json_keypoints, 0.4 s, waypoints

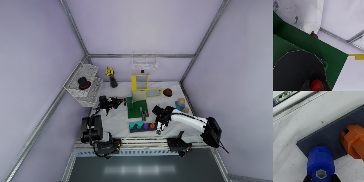R 136 -143 86, 0 0 -100, 43 90 0, 22. L 348 216 153, 57 -78 -27, 47 4 88, 16. Camera -126 80 892, 62 -2 -78, -2 -100 1
{"right": {"points": [135.6, -143.3, 205.5, 126.9, -161.8, 85.4, 145.1, -124.0, 85.6]}, "left": {"points": [280.2, 308.9, 186.3, 356.8, 216.4, 169.2, 339.7, 215.1, 137.5]}}

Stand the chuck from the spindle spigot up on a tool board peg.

{"right": {"points": [135.9, -142.6, 194.6, 131.3, -151.4, 74.6, 140.1, -133.4, 74.6]}, "left": {"points": [280.2, 309.0, 186.2, 353.0, 216.1, 162.4, 343.3, 215.4, 144.3]}}
